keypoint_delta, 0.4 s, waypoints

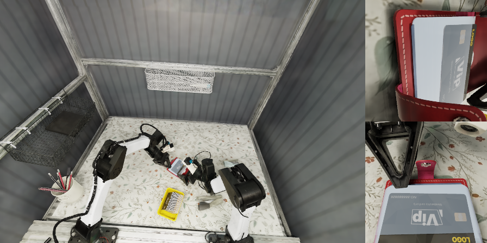R 32 818 410, -74 45 50, 56 -1 83, 93. L -59 824 433, 63 70 -32, 59 -71 -39, 6. Camera 843, 2 71 70, 100 -3 0

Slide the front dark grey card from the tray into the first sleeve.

R496504504498500494503502502 L503505498499499497494505501
